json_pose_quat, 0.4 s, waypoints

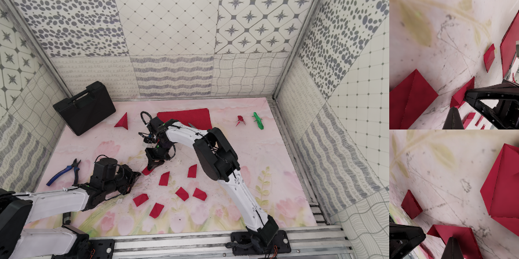R 303 107 15, -33 55 -77, 35 -68 -64, 0. L 268 152 25, 58 -45 -68, 55 -40 74, 0. Camera -106 -68 794, 62 -3 -79, -5 -100 0
{"right": {"position": [0.303, 0.107, 0.015], "rotation": [0.328, -0.912, -0.229, 0.097], "gripper": 0.000}, "left": {"position": [0.268, 0.152, 0.025], "rotation": [0.364, 0.817, 0.412, 0.173], "gripper": 0.000}}

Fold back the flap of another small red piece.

{"right": {"position": [0.303, 0.095, -0.012], "rotation": [0.289, -0.927, -0.216, 0.105]}, "left": {"position": [0.272, 0.150, 0.025], "rotation": [0.366, 0.817, 0.410, 0.176]}}
